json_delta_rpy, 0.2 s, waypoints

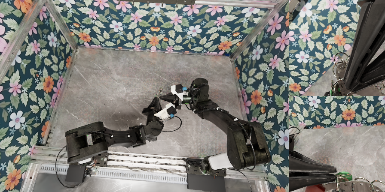R 302 -60 192, 0 99 -15, 100 -1 -2, 1. L 286 -24 197, 99 -9 -5, -10 -66 -74, 5. Camera -2 16 884, 41 2 -91, 7 -100 0

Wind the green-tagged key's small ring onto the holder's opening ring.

{"right": {"position": {"x": -0.9, "y": 0.1, "z": 0.6}, "rotation": {"roll": 0.2, "pitch": -0.1, "yaw": 0.2}, "grip": 0.00}, "left": {"position": {"x": -6.8, "y": -0.8, "z": 1.4}, "rotation": {"roll": -0.3, "pitch": -0.3, "yaw": 0.0}, "grip": 0.16}}
